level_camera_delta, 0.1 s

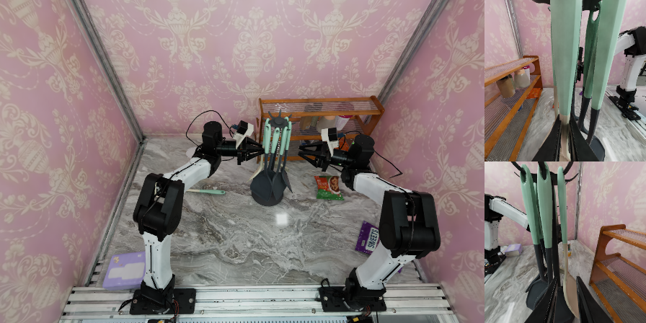R 214 590 535, -97 0 25, 25 1 97, 27. L 78 586 536, 100 1 -3, -3 -2 -100, 11. Camera 857, 1 77 63, 100 -1 0

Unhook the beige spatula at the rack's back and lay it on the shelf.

R500500500500500500499 L490489504500500500489
